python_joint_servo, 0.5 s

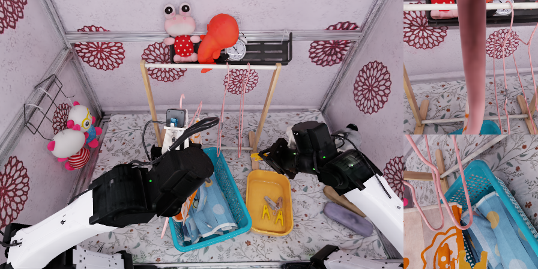R joints 30 66 75 -53 -7 64, 261 -127 312, 58 46 -67, -26 -67 -69, 15. L joints -73 73 101 -63 -61 -32, 210 97 467, 96 -13 -26, -14 -99 -1, 4. Camera -130 61 886, 64 -1 -77, -2 -100 -1
right.servo_j([0.520, 1.145, 1.315, -0.923, -0.116, 1.116])
right.gripper.move(0.015)
left.servo_j([-1.275, 1.281, 1.762, -1.094, -1.064, -0.551])
left.gripper.move(0.004)

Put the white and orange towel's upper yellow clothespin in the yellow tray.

right.servo_j([0.465, 1.064, 1.062, -0.821, 0.009, 0.952])
right.gripper.move(0.000)
left.gripper.move(0.000)
